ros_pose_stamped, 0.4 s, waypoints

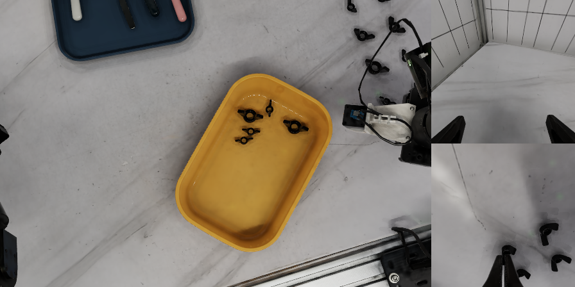R 197 -301 23, 9 -4 -99, 89 -45 10, 5. L 395 349 99, 89 33 -32, 35 -94 3, 91. Camera 156 8 772, 14 -3 -99, -29 -96 -1
right_pose: {position: {x: 0.1972, y: -0.3009, z: 0.0231}, orientation: {x: 0.850, y: 0.524, z: 0.027, w: 0.043}}
right_gripper: {position: 0.0050}
left_pose: {position: {x: 0.3950, y: 0.3486, z: 0.0992}, orientation: {x: -0.799, y: -0.154, z: -0.574, w: 0.093}}
left_gripper: {position: 0.0914}

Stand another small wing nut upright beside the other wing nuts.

right_pose: {position: {x: 0.1974, y: -0.2999, z: 0.0319}, orientation: {x: 0.850, y: 0.524, z: 0.027, w: 0.043}}
right_gripper: {position: 0.0239}
left_pose: {position: {x: 0.3950, y: 0.3486, z: 0.0992}, orientation: {x: -0.798, y: -0.154, z: -0.575, w: 0.093}}
left_gripper: {position: 0.0916}
